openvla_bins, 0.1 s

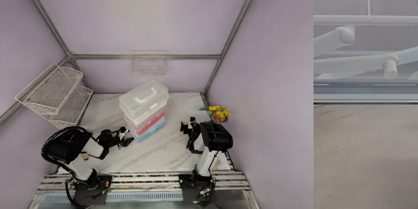R 249 149 874, -2 -52 86, 100 -1 2, 91. L -191 223 803, 76 -18 62, 58 63 -52, 69. Camera 801, 1 -63 -77

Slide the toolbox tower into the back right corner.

128 128 128 128 128 128 255 136 123 132 129 130 129 192
